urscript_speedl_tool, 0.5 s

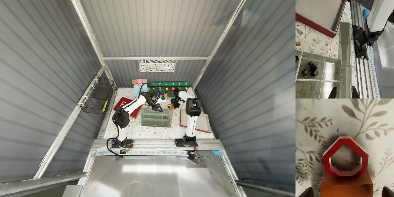R 303 871 554, -7 100 -2, 17 -1 -99, 78. L 116 680 386, 76 54 -36, -4 -51 -86, 16. Camera 897, -1 79 61, 100 2 0

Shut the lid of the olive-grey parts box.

speedl(in_tool([0.000, 0.000, 0.000, 0.00, 0.00, 0.00]), a=5) # right
rq_move(44) # right
speedl(in_tool([-0.002, 0.002, 0.004, 0.00, -0.01, 0.00]), a=5) # left
rq_move(255) # left
